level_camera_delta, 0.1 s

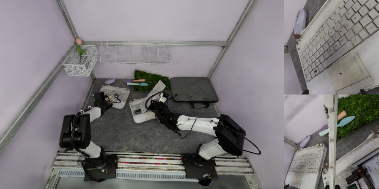R 68 666 473, -29 33 90, 77 64 1, 4. L -274 756 553, -1 62 78, 54 67 -52, 50. Camera 858, 0 78 63, 100 0 0

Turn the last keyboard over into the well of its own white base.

R481531518477519553496 L500500500500500500501
